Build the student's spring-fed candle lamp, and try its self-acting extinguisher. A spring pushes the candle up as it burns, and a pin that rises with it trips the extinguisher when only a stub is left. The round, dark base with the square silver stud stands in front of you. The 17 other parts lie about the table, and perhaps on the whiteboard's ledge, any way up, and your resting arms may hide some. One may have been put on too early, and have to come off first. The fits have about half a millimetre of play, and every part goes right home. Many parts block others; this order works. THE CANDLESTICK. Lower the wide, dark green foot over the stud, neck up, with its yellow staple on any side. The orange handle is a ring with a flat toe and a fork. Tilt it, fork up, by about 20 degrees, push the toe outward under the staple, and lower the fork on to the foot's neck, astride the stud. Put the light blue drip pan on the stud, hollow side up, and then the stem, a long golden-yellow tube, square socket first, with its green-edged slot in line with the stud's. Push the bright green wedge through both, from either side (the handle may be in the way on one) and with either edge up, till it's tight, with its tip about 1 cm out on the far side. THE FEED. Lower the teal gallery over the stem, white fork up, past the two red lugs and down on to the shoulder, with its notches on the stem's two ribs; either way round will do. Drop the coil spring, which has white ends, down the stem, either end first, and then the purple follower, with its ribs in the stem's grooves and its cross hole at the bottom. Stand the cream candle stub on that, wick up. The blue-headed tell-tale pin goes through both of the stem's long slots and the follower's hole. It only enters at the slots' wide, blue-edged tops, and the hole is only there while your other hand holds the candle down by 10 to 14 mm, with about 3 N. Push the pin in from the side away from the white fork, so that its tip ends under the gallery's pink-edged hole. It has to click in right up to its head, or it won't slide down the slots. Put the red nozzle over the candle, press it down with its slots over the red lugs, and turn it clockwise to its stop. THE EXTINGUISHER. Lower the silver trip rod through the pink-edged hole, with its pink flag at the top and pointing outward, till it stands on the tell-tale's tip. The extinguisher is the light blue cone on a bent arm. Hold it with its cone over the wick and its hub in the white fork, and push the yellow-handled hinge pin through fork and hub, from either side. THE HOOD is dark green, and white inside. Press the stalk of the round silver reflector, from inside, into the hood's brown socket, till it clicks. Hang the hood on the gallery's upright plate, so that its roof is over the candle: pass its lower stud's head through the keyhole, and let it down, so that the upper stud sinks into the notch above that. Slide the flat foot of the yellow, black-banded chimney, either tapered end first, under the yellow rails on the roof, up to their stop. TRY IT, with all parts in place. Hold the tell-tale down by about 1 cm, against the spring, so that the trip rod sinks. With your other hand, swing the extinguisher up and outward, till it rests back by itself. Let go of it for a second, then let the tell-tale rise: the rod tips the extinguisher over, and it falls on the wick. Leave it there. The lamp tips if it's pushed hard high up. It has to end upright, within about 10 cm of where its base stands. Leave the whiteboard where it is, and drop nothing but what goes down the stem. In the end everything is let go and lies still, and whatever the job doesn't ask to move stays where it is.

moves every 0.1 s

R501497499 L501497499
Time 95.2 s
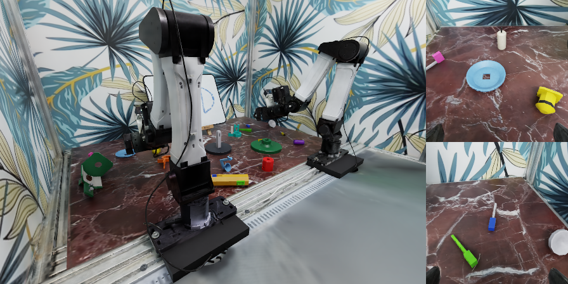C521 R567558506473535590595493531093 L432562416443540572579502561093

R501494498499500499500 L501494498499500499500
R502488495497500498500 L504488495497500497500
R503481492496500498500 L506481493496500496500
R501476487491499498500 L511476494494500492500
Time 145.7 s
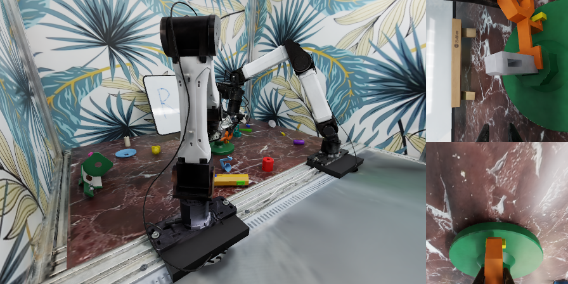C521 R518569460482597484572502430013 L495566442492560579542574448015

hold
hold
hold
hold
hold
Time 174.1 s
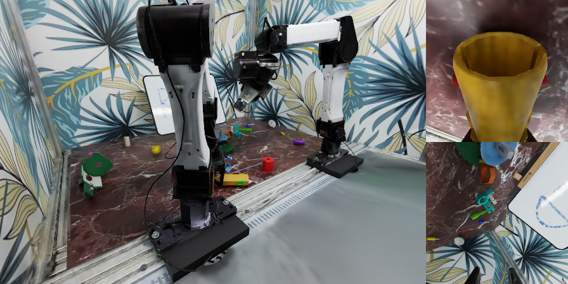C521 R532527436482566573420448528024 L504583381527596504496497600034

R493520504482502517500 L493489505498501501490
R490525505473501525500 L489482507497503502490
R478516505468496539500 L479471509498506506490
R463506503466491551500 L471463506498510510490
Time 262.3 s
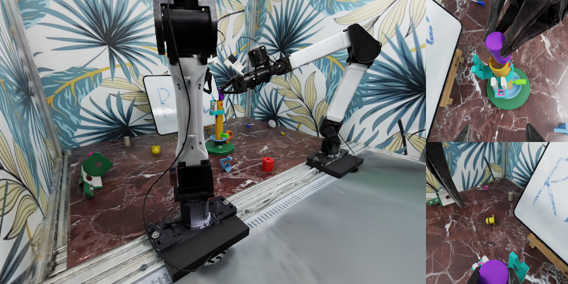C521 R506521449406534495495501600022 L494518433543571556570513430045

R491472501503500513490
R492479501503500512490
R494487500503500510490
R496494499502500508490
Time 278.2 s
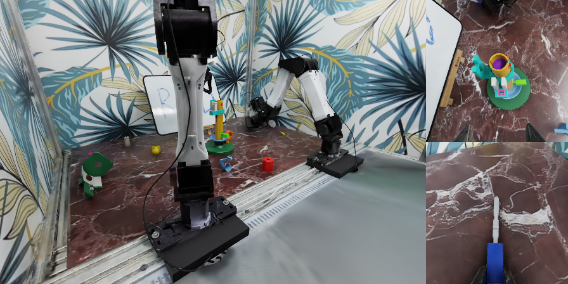C521 R556583536480553582597499524014 L494518433542571556570513430045

R501501499500500500486
R501501499500500500488
R501501499500500500488
R501501499500500500488
R500501499
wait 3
L494502499500498500500
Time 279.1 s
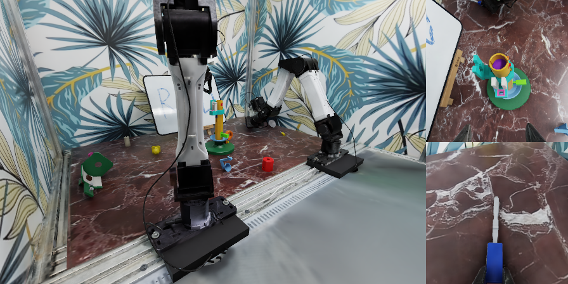C521 R556583536480553582597499524013 L494518433542571556570513430045

L488505498501495499500
L474511497503489499500
L462512497506484498500
L448511504511478498500
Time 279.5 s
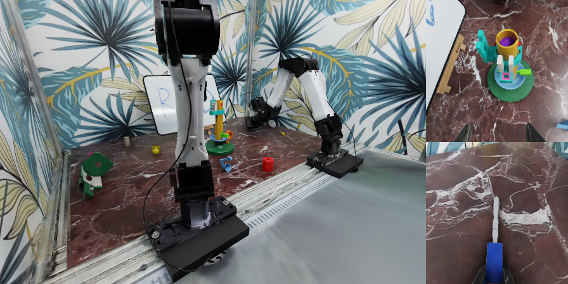C521 R556583536480553582597499524013 L487525431538572559577510437045

L441510513514475499500
L436511526515474499500
L432511535516474499500
L428513538516474499500
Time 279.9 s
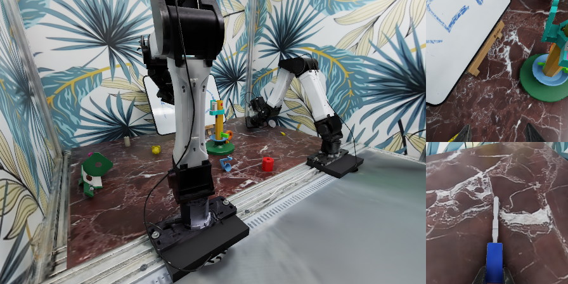C521 R556583536480553582597499524013 L469533436524564573591512460045

L425520537514473498500
L424524529513473498500
L424523524514473498500
L424525516513473498500
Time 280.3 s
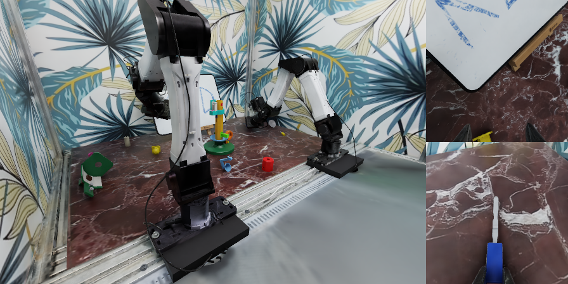C521 R556583536480553582597499524013 L448546443507559581598509485045

L425526511512473497500
L426525510510475497500
L426524511510476496500
L425521516509478497500
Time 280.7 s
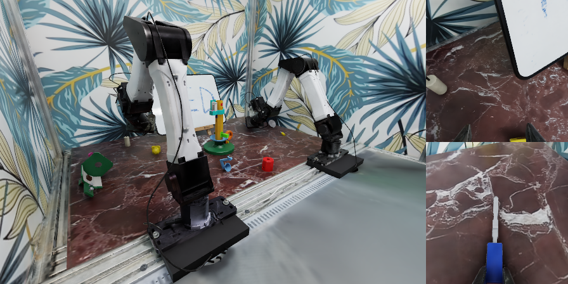C521 R556583536480553582597499524013 L431558444493556582600503507045

L423515523510479499500
L428506525510482501500
L435504522510485502500
L450502514507488502500
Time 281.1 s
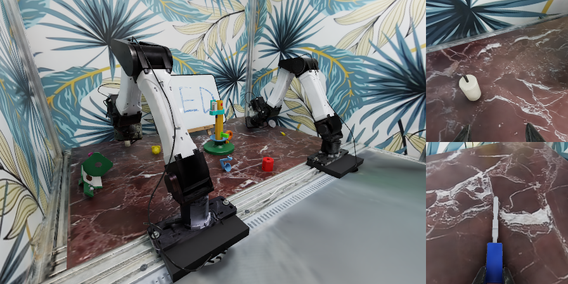C521 R556583536480553582597499524013 L410568451480553583597498524045

L460502509505491502500
L474498505504493502500
L480494504504495503500
L485492502503496503500
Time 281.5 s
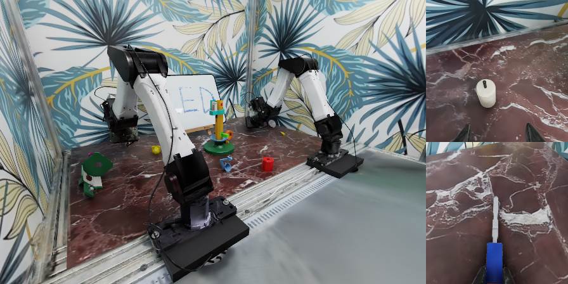C521 R556583536480553582597499524013 L406570452478552583596497528045

L485492502503496503500
L486493501503496503500
L486493501503496503500
L487494501502497503500
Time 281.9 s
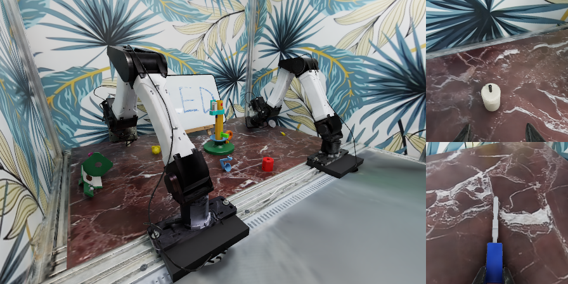C521 R556583536480553582597499524013 L404569452475550583595498530045

L491497501
L496499500
hold
hold
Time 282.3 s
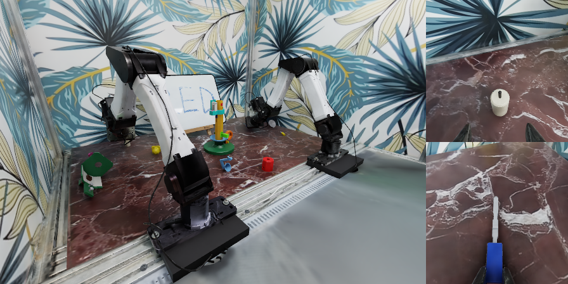C521 R556583536480553582597499524013 L401568453473549583595499531045

L501502500
L501502500
L501502500
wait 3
L501502503
L501504505
L500506510500501499500
L500506515
L499505517
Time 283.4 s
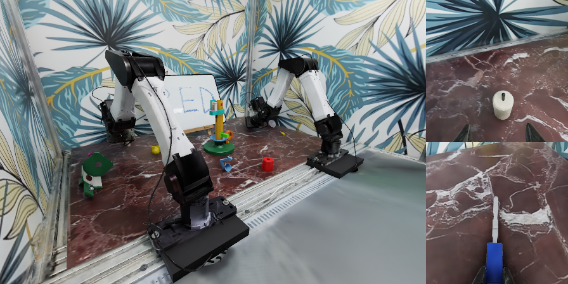C521 R556583536480553582597499524013 L400571454473549583595499531045

L499506515
L501506515
L501507514
L502505511
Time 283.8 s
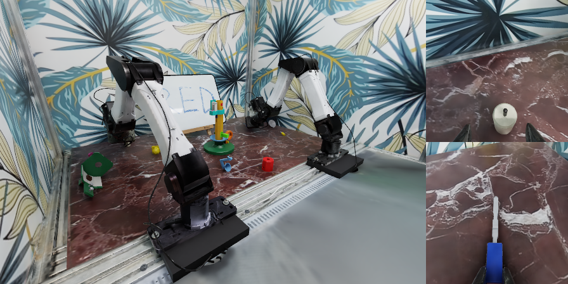C521 R556583536480553582597499524013 L398573458473548583595499531045

L502504510
L502504509
L502504510
L503505508
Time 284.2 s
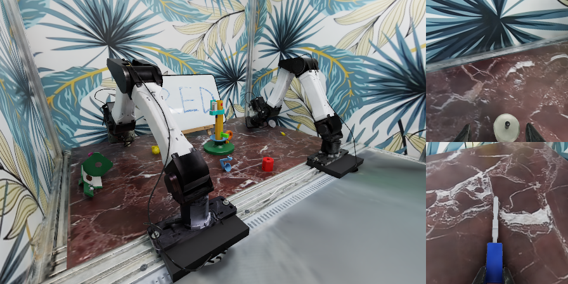C521 R556583536480553582597499524013 L397573461473548584595499531045

L504506508
L504505507
L504504506
L505503505
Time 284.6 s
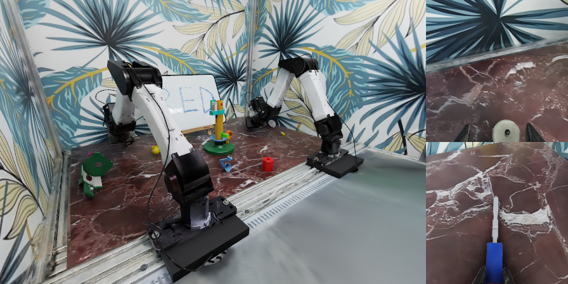C521 R556583536480553582597499524013 L397574462473548584595499531045

L505503503
L505502503
L505502503
L505502503
L504502503
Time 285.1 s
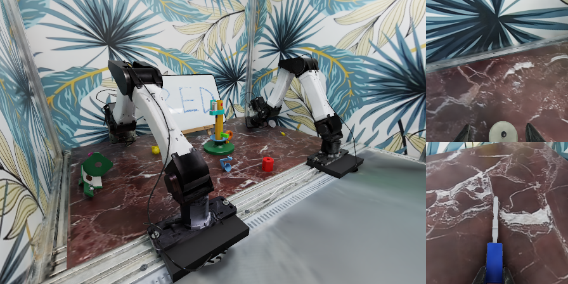C521 R556583536480553582597499524013 L398574462473548583595499531045

L503502501
hold
hold
hold
hold
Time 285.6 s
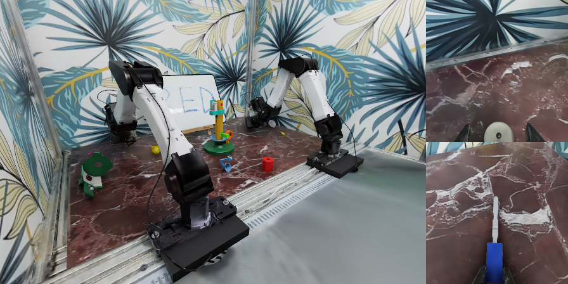C521 R556583536480553582597499524013 L398575463474549583595498531045

L500500500500500500460
L500500500500500500460
L500500500500500500476
L500500500500500500480
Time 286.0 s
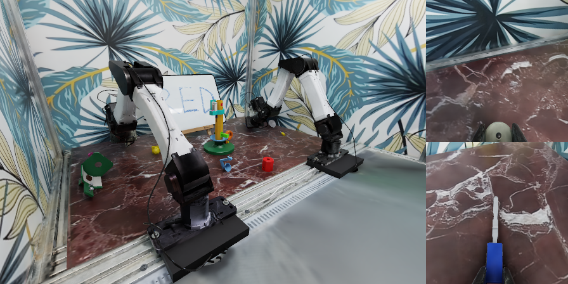C521 R556583536480553582597499524013 L398575463474549583595498531021

L500500500500500500480
L500500500500500500480
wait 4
L500497499
L500494499
L501486499499501500490
L502478498498501500490
R501497500 L506461496496504504490
R501494500 L510445493495507507490
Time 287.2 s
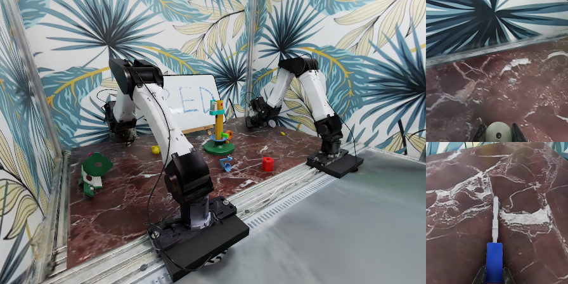C521 R556583536480553582597499524013 L399574462475552582595497531021

R501487500499500499490 L515424491496511515490
R500479499 L519409490497514521490
R500472499 L525403486497517525490
R500467501 L532407481496519526490
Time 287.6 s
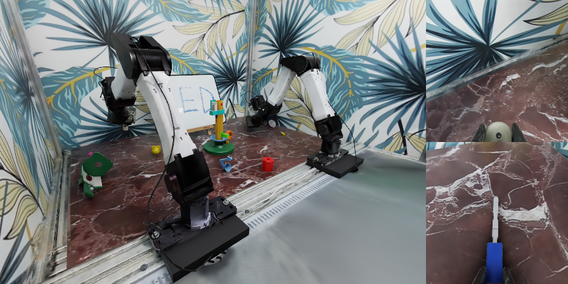C521 R557582534482557580597498524013 L403550459475552582597516520021

R498467503 L538417475495519526490
R496468504503499502490 L542425471494520526490
R493466501503497502490 L546432467494520525490
R491463497502494501490 L549436465494520524490
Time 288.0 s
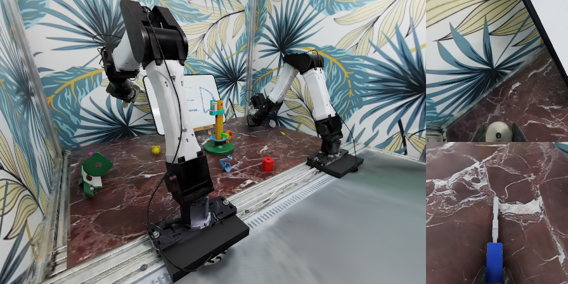C521 R558581532483561578597496524013 L413525451475548584591541504021

R488455489502490501490 L556446471496520519490
R486448483502487501490 L562455478498520513490
R485443474501485502490 L571473493499522503490
R485444467501483501490 L576487503498523495490
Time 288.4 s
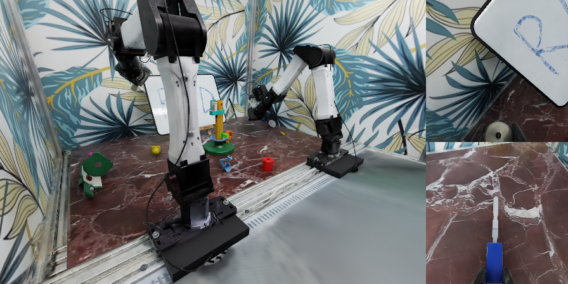C521 R556569527477562575594496533013 L430511447485546587585552487021

R487448462500482501490 L582499511497524488490
R490452459499481500490 L586501514496524484490
R490457456499479500490 L588496512497523481490
R490460453499478500490 L588493509497522480490
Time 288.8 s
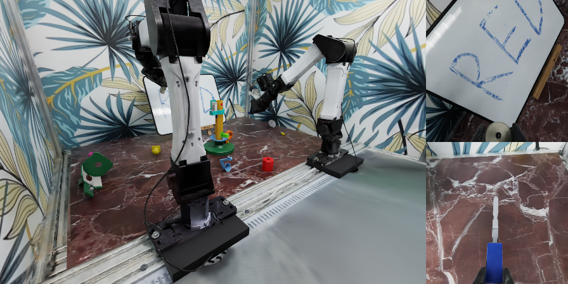C521 R555556515466564569588496548013 L456513452512552585585538464021

R486464450498474500490 L587494505495522479490
R483466448498470500490 L587495501493522478490
R479467448498466500490 L586495496491522478490
R475466447498463501490 L586495491490521478490
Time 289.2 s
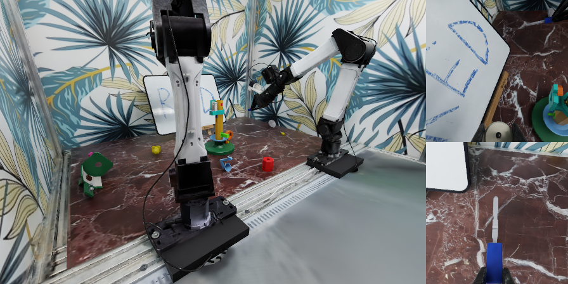C521 R552550501451568554572497569013 L483513454540553575581519444021

R474462447499462503490 L579494488491520481490
R473456448501462506490 L572493487492519483490
R476451448502462508490 L554494489495515487490
R479450446502463509490 L540495491497511490490
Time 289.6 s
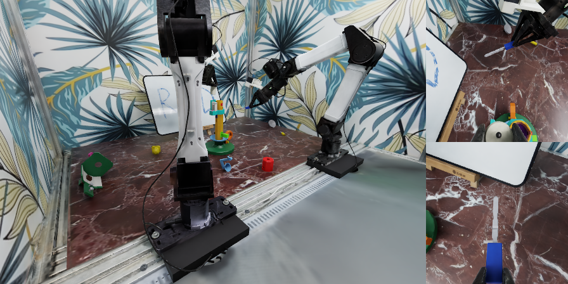C521 R546543487436570532546501589013 L504513452559552563572503430021

R483450445503464511490 L524500493499507493490
R486450443503465512490 L514505494500505495490
R490450442503466513490 L508509494500504496490
R492448443503467514490 L506510494500503497490
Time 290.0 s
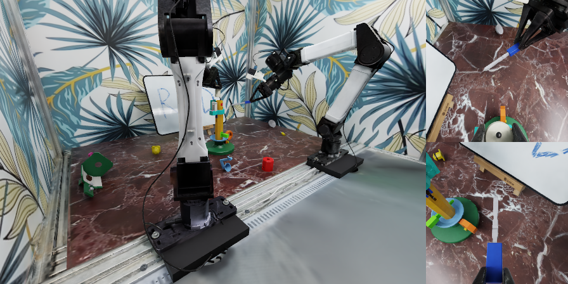C521 R544535474427567513521504598013 L507516451562551560570500428021

R492446445504468516490 L506505495501503497490
R493445447506469518490 L506503495501503497490
R487449451507469520490 L506499495502503497490
R483454454508470522490 L506497495502503497490
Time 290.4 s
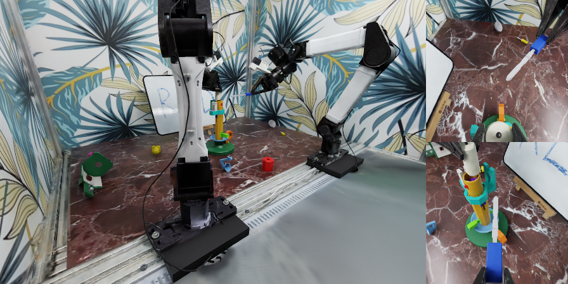C521 R541524460418557491491503600013 L507519451562552559570498429021

R476467455507469522490 L506495495502503497490
R472477457507469522490 L506494495502503498490
R473489459504472520490 L506494495502503498490
R476500462501475516490 L505494495502503498490
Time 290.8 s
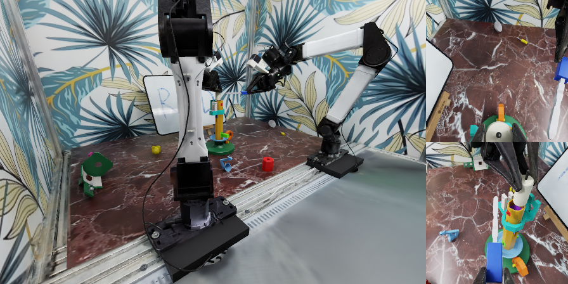C521 R534522450417548472468498595013 L507519451562552559570498428021

R484499470500481513490 L505495495502503498490
R489494477501485511490 L504495496502502498490
R494488485502490511490 L503494497
R496485489502492510490 L501493498
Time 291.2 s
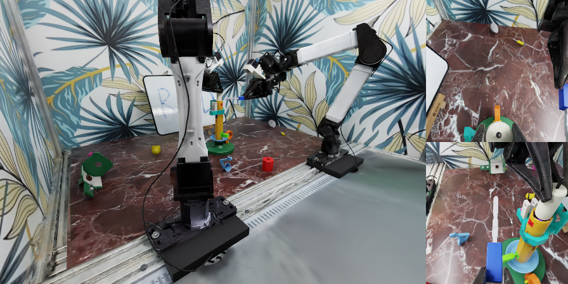C521 R530526443419544460455499589013 L508519450564550558568497427021

R498485491501494509490 L500492499
R498485492501495508490 L500495499
R498486492501495507490
R499486492501495507490
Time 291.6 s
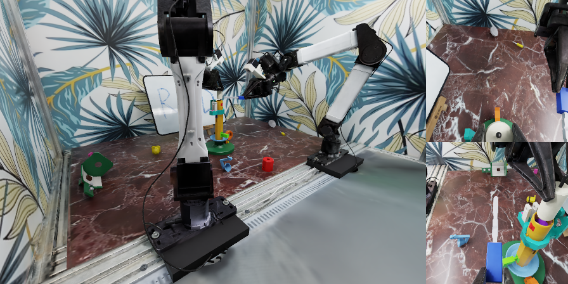C521 R530526443419542459454498589013 L509517450565549558568498427021

R499488494501496506490
R500490496501498505490
R500492497501499503490
R501495498
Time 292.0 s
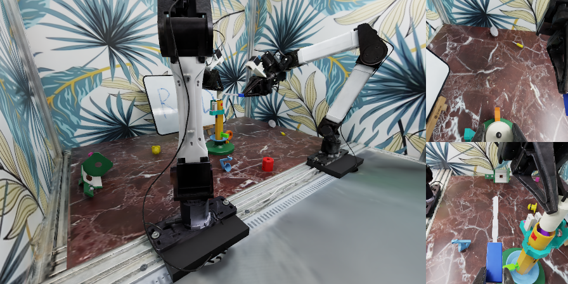C521 R529523441418538457451494587013 L509517450565549558568498427021

R501498499
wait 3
L499501501
L499501501501499499490
L499503501501498498490
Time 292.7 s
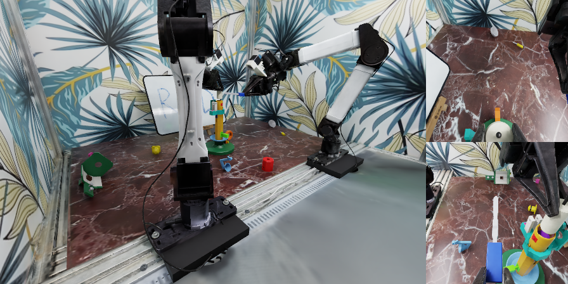C521 R530523441418538457451494587013 L509517450565549559568498427021

L499504500500498498490
L499502500
L499498501
L499498500
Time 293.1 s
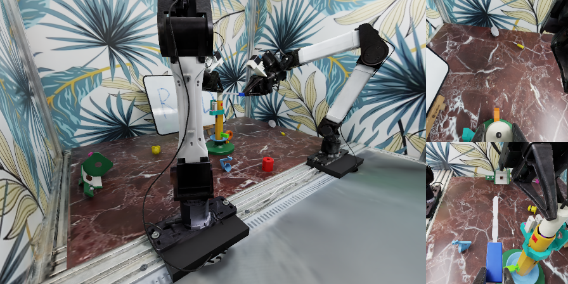C521 R530523441418538457451494587013 L509519450565548559569496428022

L499498500
hold
hold
hold
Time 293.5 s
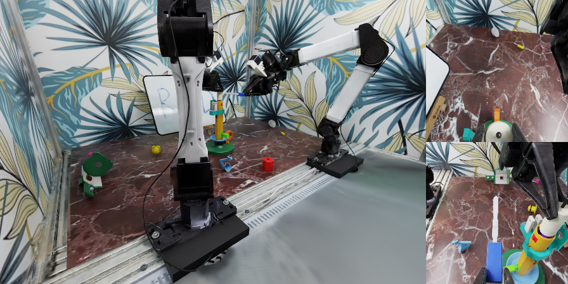C521 R530523441418538457451494587013 L509518450565548560569496428022

hold
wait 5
L499501500500499500490
L498500500500498499490
L499501500
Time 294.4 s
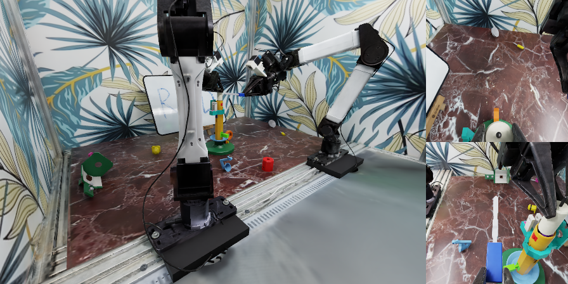C521 R530523441418539457451494587013 L509519450565547560569496428021

L499501501
L499502502
L499503502
L499503502
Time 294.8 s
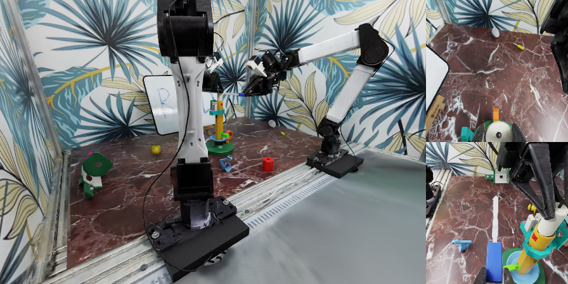C521 R530523441418539457451494587013 L509519450565547560570496429021

L499503502
L499505501
L499507501
L499509501
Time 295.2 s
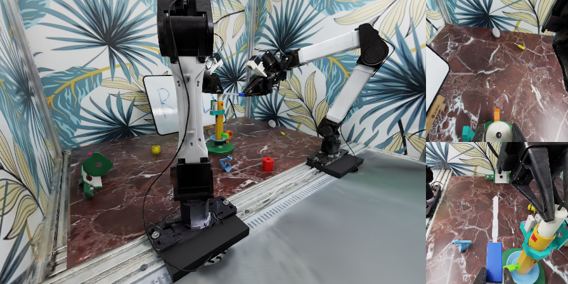C521 R530523441418539457451494587013 L509520450564547561570496429021

L499509500
L499507500
L499504501
hold
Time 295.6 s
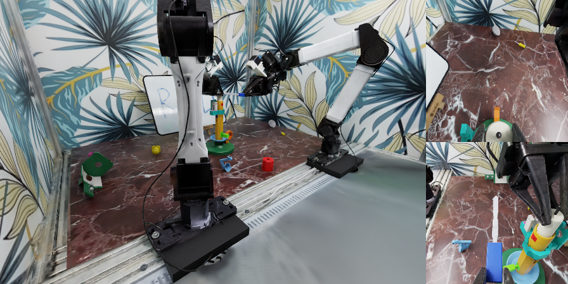C521 R530523441418539457451494587013 L509522450564547561570496429021

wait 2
R504505503501499498490
R509511506503499496490
R519520510504497493490
R527526513505495491490
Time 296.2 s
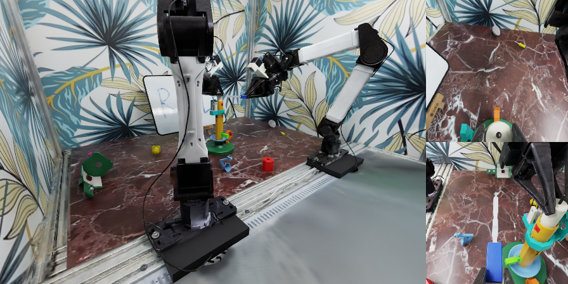C521 R533526442420543457451495587013 L509522450564547561570496429021

R526525511505494491490
R532523504503491491490
R539520499502488492490
R543518499501488492490
